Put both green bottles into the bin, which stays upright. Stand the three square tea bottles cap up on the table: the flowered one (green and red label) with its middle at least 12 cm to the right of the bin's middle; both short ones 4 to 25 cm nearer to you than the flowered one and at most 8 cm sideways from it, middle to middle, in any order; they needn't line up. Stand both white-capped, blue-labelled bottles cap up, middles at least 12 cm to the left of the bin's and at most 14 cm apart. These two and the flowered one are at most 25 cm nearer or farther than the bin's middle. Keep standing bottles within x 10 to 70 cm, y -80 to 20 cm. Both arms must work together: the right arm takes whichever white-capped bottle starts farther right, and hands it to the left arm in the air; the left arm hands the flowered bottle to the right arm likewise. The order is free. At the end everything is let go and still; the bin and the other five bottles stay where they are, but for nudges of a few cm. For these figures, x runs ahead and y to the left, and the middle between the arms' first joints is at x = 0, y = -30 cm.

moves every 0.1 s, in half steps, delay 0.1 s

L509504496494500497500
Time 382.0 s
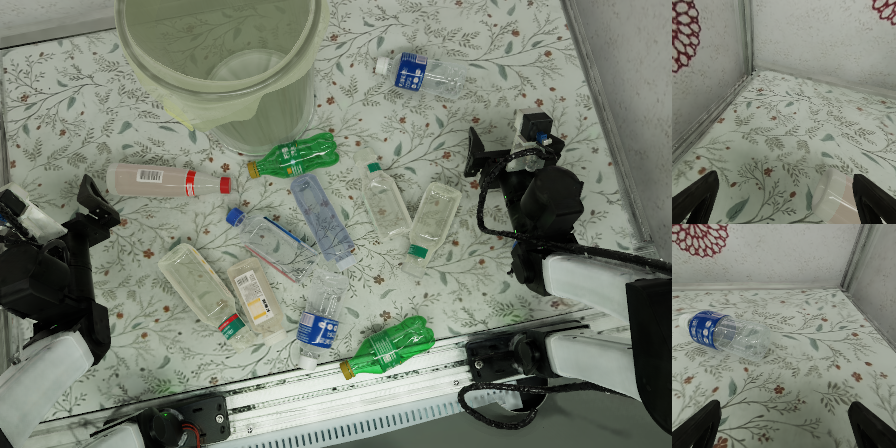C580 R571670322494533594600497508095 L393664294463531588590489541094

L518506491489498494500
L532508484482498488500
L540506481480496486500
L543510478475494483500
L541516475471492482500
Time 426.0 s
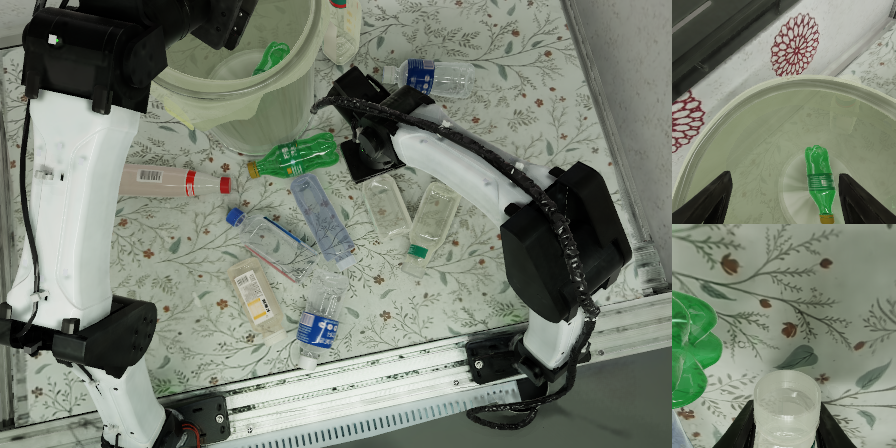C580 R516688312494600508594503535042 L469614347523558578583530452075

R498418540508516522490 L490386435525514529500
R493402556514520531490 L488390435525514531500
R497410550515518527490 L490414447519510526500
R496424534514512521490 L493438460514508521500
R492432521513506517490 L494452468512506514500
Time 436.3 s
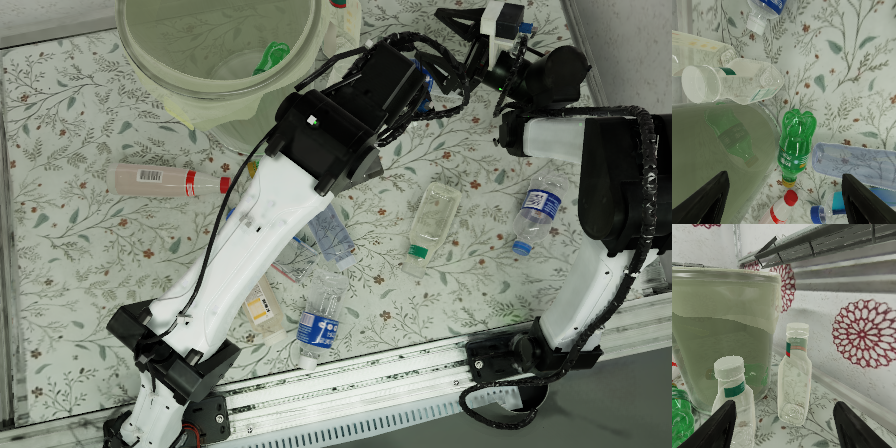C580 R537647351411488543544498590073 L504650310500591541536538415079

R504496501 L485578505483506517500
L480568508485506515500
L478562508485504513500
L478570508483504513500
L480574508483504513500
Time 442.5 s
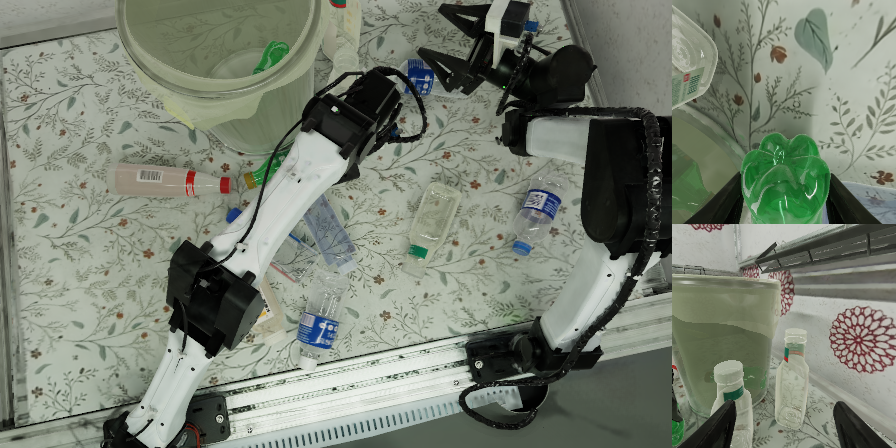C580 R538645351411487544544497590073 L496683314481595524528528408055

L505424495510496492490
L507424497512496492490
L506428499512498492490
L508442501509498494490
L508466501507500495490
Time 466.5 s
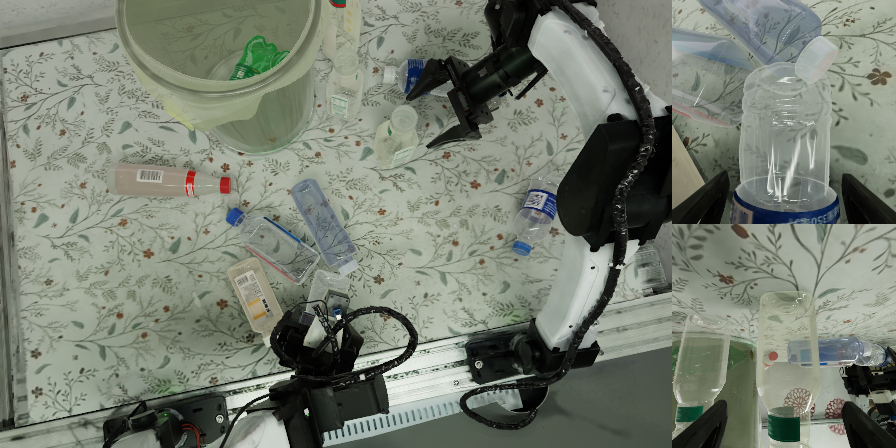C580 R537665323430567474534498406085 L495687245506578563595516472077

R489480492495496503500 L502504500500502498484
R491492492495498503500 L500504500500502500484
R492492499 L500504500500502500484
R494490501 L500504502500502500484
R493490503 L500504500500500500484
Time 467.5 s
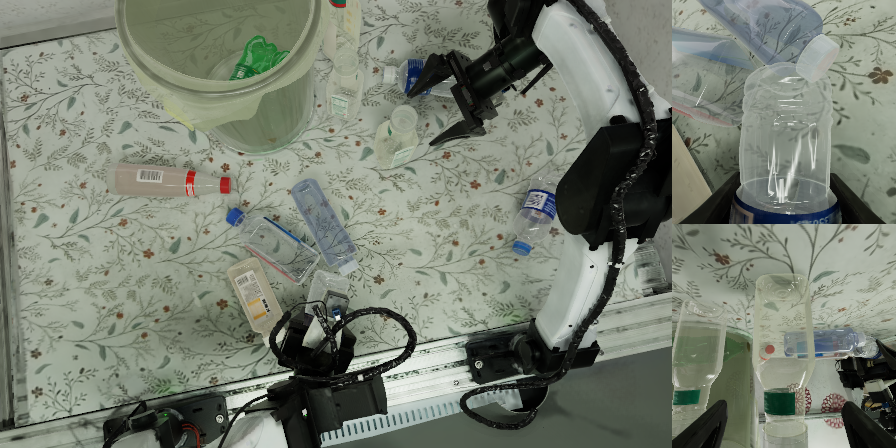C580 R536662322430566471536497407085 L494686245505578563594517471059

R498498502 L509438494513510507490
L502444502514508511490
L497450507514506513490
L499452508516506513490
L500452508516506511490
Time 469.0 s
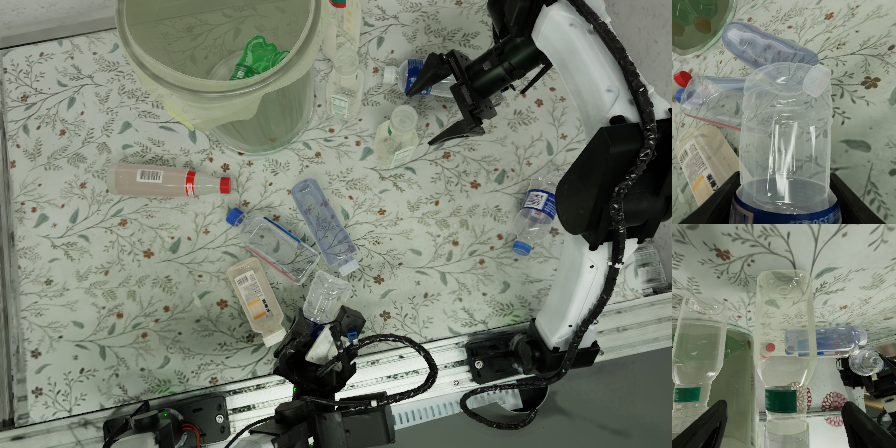C580 R536662322430565471536497407085 L494675245500569572587536465059

L502492502
hold
hold
hold
hold
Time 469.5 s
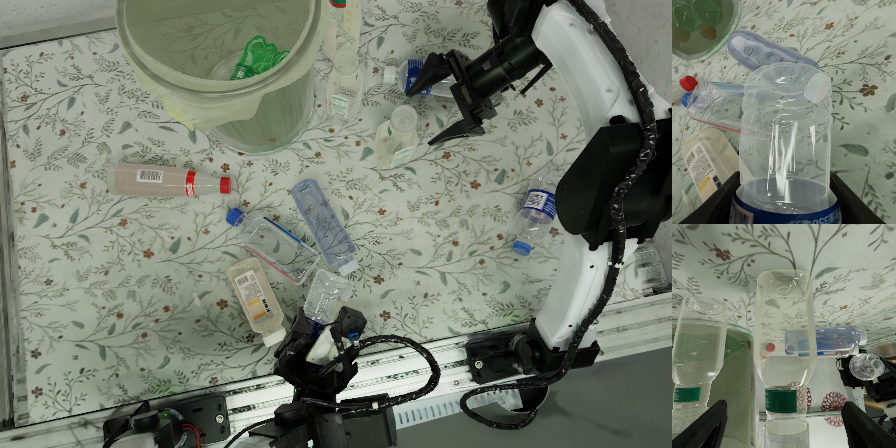C580 R536662322430565471536497407085 L494673245501568573587536466059

R514504511501504496500 L499480508501504506490
R528508522502510490500 L497458516501508515490
R545514539503518484500 L488440532502510523490
R560518550503526476500 L473436544500510531490
R569524564503532472505 L451452554498508540490
R570528570502536468505 L439466554495508548490
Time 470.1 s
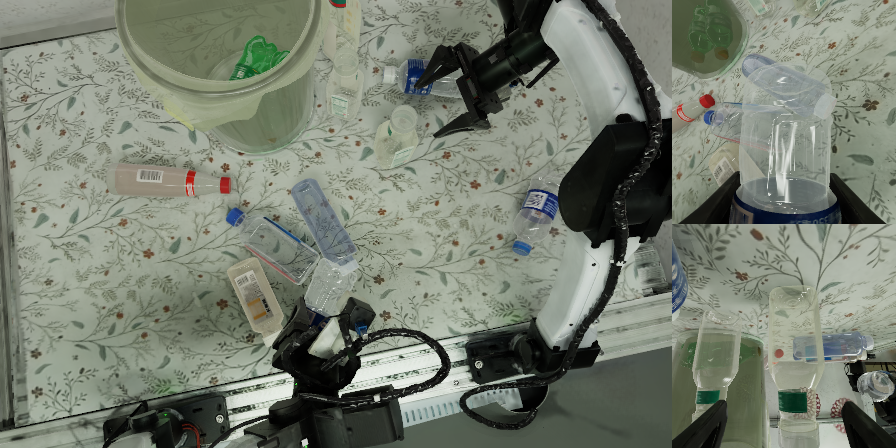C580 R540663327431569477529497404086 L494663250499567574583542463059

R565530574502538466500 L429478552491508549490
R563532575502540466500 L425480551487508548490
R563530577504542466500 L422482546485508546490
R564530581505544464500 L425482543481510545490
R559528574504542466500 L426484537480510543490
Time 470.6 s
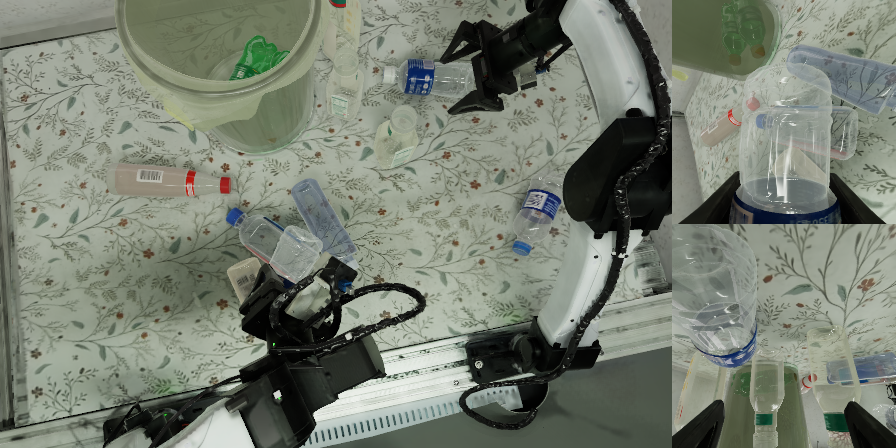C580 R549667340441581493507496400089 L480658261481568571568561459059

R554526569506540471500 L424486534476510542490
R542520545504530478500 L425488532474510540490
R535512531503520484500 L423490530472510539490
R527506519502512490500 L425492529469510537490
R524504515501508492500 L423494528467510536490
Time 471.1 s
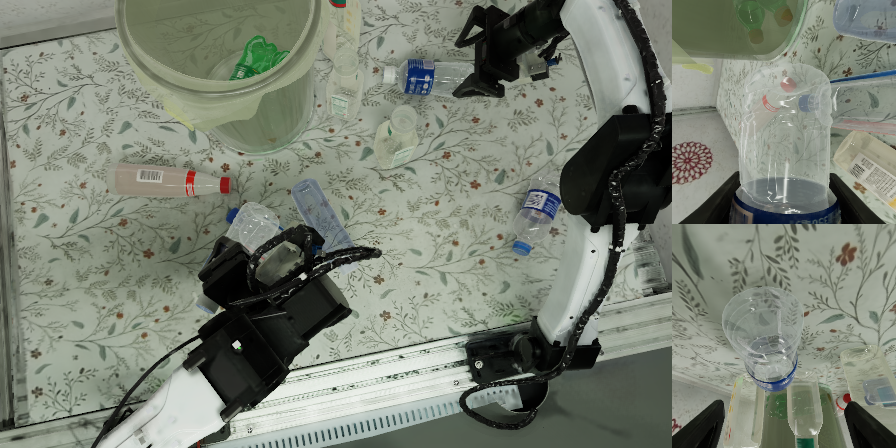C580 R554670348451587503490498400089 L464654269464569563550571450059

R520504510501506494500 L425500529465510534490
R521504508501506494500 L424508526463510536490
R517502507501504494500 L426516525459512535490
R511502506 L426522527455512534490
R504500503 L426524527453512534490
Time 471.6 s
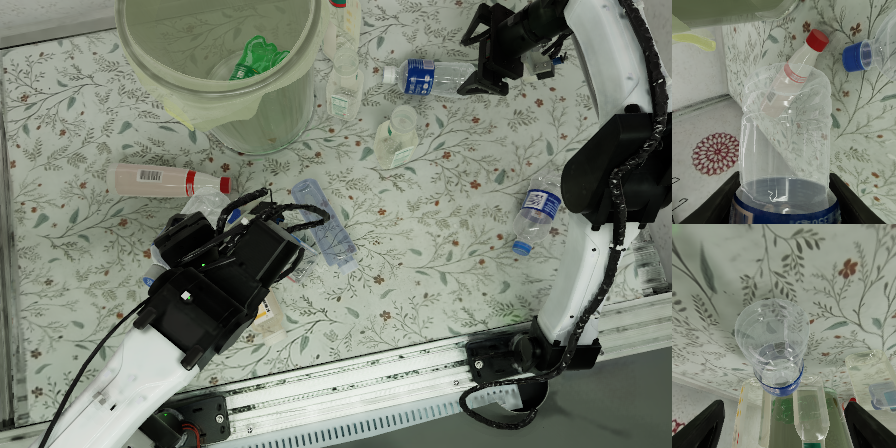C580 R557671350453588504487498401089 L448651275449569551533570437059

L424524526453512532490
L425526522451514531490
L423526522451514531490
L421526520449514531490
L419526517448514529490
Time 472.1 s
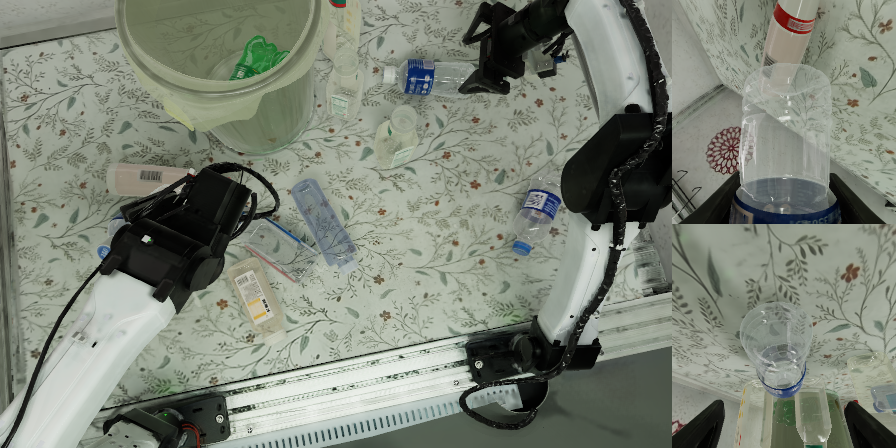C580 R557671350454589505487499401089 L430654281436569533516554417059

L420528513446516526490
L422530512445516524490
L425534508443518522490
L425538508441518519490
L428548505442518515490
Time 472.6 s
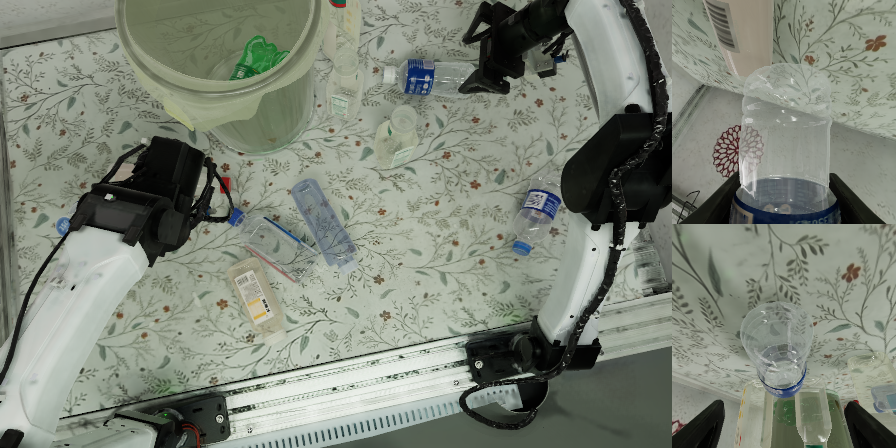C580 R557671350454589505487499401089 L415657282428567518504530405059

L434552506447516512490
L454544506460514509490
L471546505471512505490
L483550505479508502490
L484556501482506501490
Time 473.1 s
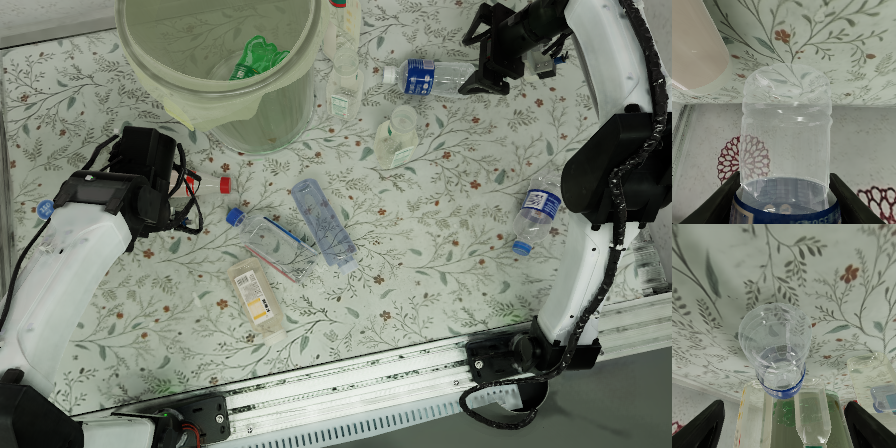C580 R557671350454589505487499401090 L405663283424564508495507400059

L485558493482502501490
L488556490486502499490
L492550490490500500490
L494550489490500498490
L496548491490498498490
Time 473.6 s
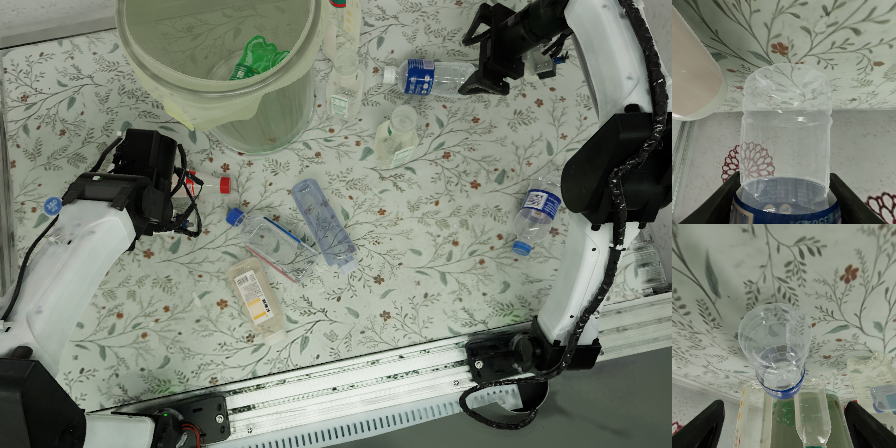C580 R557671350454589505487498401090 L404668284423563507493503400059

L496544489490498498490
L494544487490498498490
L494544487492498499490
L495542485490498498490
L494538487490498498490
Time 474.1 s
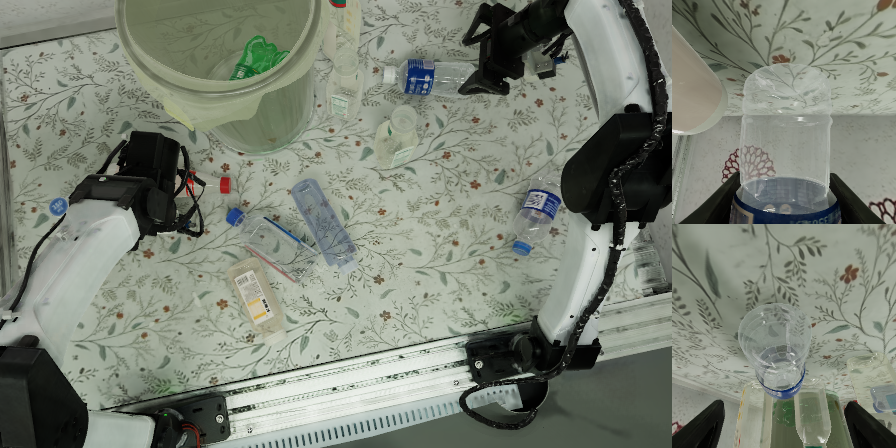C580 R557671350454589505487498401090 L404671285423563507493503400059

L494534487490498498490
L495532485490498498490
L495532485490498498490
L495532485490498498490
L496526487490498498490
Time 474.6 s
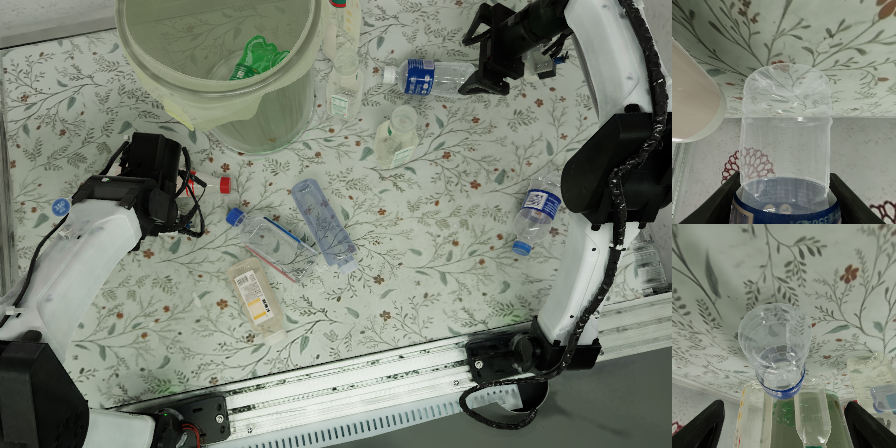C580 R557671350454589505487498401090 L404672284423563507493502400059

L498516491
L501506496
L502504498
L502502498
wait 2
R502512502 L502502498500500498532
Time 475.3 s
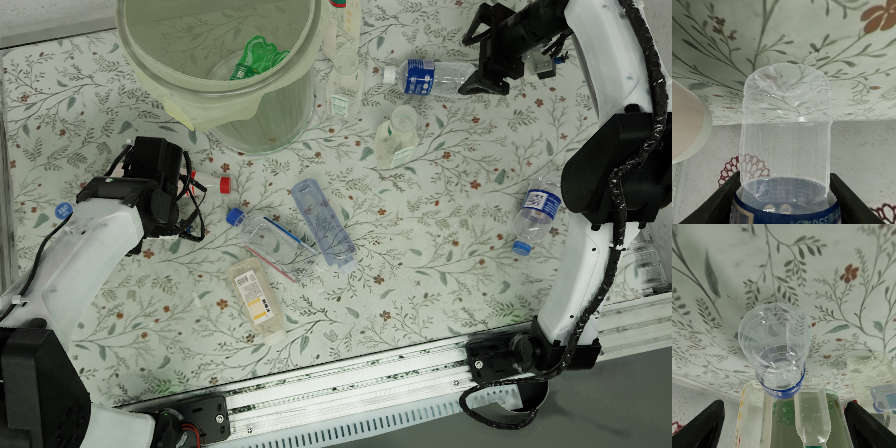C580 R557671350454589505487498401090 L403675283423564504494499400059

R504526503 L500502498500500498532
R503546505502498500500 L500500498500500500521
R505556507
R504560511 L506492501
R503560515506498501500 L510486500
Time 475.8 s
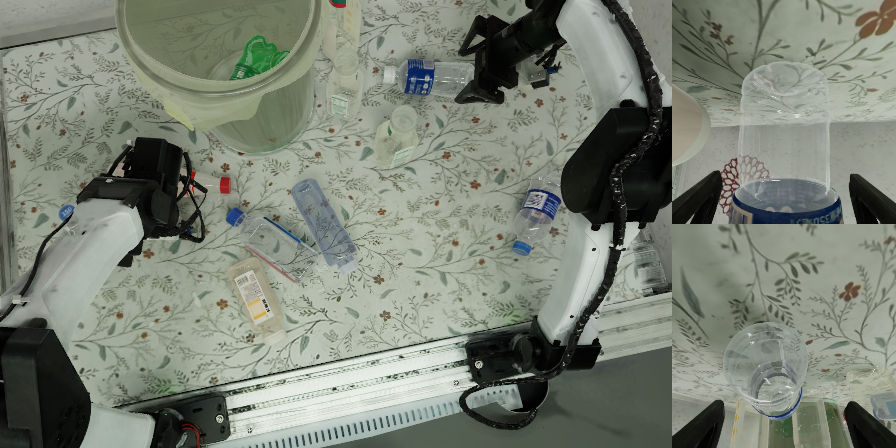C580 R557678348454589503487496401090 L403675283423564504494498400089

R503552515506498501500 L524468501
R503550515 L533452500
R504546511 L554440504506502499500
R505544507 L565440500507502497500
R505538505498498500492 L563440490506502499500
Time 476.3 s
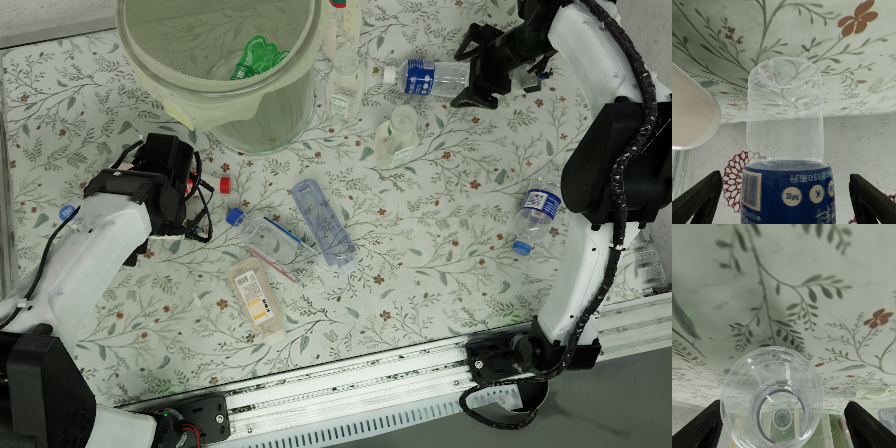C580 R557684350453588506488500401090 L408671283423564504492496400089

R506536501496498499492 L558436485506500499500
R506534499496498499484 L518444489506494501500
R506532499496500499484 L486454497504490499500
R506532499496500499484 L478466500504492499500
R504532499494500499484 L484474501504494499500
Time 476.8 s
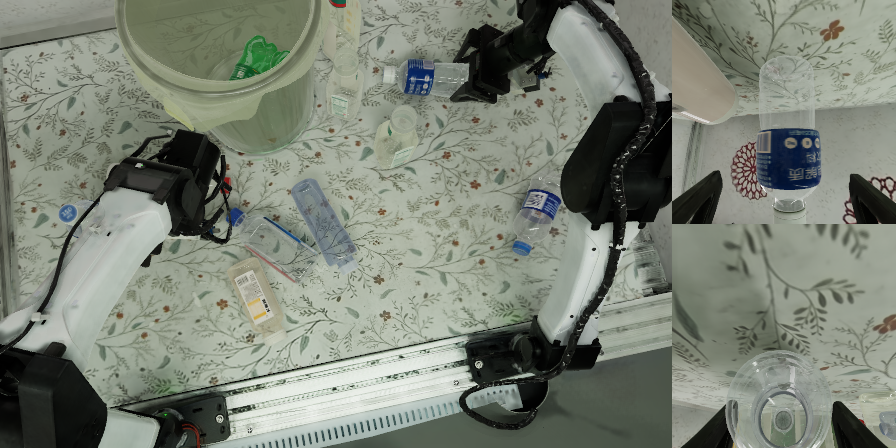C580 R557684350453588507488501401067 L414665282423564504492497400089

R505528497494500499484 L498478502
R505526497494500499484 L504478503
R505512497494500497484 L503478505
R505500497496500497492 L503478505
R508474500498498487492 L503478505
